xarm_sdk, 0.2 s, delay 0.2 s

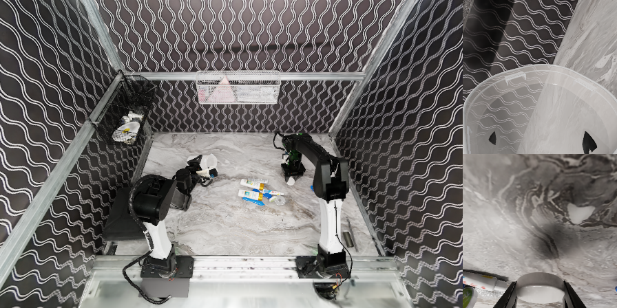R 386 -244 44, -22 -5 -97, 13 -99 2, 39. L 437 194 113, 92 -36 -15, -29 -37 -88, 76. Camera -126 58 886, 63 0 -78, 0 -100 0
right.set_servo_cartesian([386.2, -244.1, 43.9, 178.7, 13.0, 6.9])
right.set_gripper_position(359)
left.set_servo_cartesian([436.9, 194.0, 112.9, -99.6, -26.4, -106.9])
left.set_gripper_position(692)

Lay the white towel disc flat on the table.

right.set_servo_cartesian([381.1, -238.3, 48.9, 179.7, 13.6, 7.6])
right.set_gripper_position(304)
left.set_servo_cartesian([436.8, 194.1, 112.8, -99.6, -26.4, -106.9])
left.set_gripper_position(310)
